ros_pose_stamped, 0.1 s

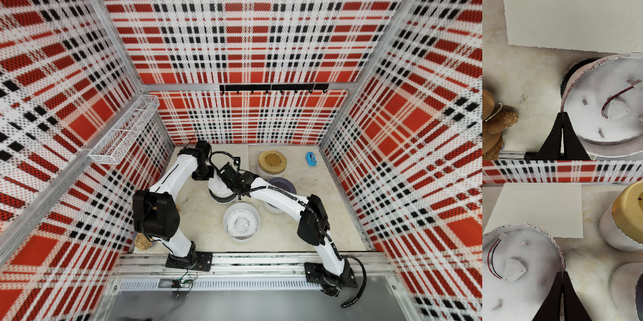R 363 122 148, 68 9 -73, 12 -99 -1, 4. L 349 283 146, 19 2 -98, 13 -99 0, 3. Camera -49 62 796, 64 6 -77, 8 -100 -1
right_pose: {position: {x: 0.3625, y: 0.1216, z: 0.1480}, orientation: {x: -0.929, y: -0.055, z: -0.365, w: 0.029}}
right_gripper: {position: 0.0036}
left_pose: {position: {x: 0.3492, y: 0.2831, z: 0.1464}, orientation: {x: -0.993, y: -0.066, z: -0.096, w: 0.005}}
left_gripper: {position: 0.0030}

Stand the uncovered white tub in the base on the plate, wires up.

right_pose: {position: {x: 0.3615, y: 0.1230, z: 0.1433}, orientation: {x: -0.933, y: -0.057, z: -0.354, w: 0.034}}
right_gripper: {position: 0.0000}
left_pose: {position: {x: 0.3491, y: 0.2830, z: 0.1436}, orientation: {x: -0.994, y: -0.067, z: -0.089, w: 0.004}}
left_gripper: {position: 0.0000}
